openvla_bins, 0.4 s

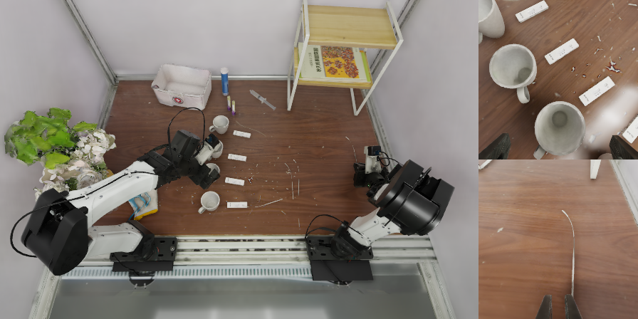R 434 23 947, -8 -48 88, 100 -9 4, 13. L -106 25 863, 40 4 92, 70 63 -33, 92. Camera 874, 1 -48 -88

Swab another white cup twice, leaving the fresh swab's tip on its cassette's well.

129 131 135 125 128 138 36 128 128 128 128 128 128 255
